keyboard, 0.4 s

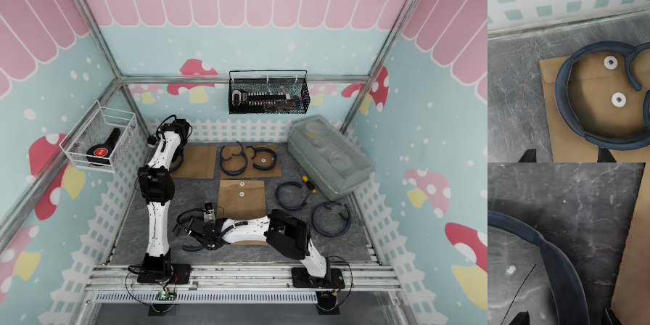R -149 883 331, -27 84 47, 96 17 24, 46. L -374 766 646, -57 81 14, 18 -4 98, 40. Camera 914, 1 78 63, 100 -1 0

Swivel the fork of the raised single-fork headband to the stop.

R> s1 L> a1 r1
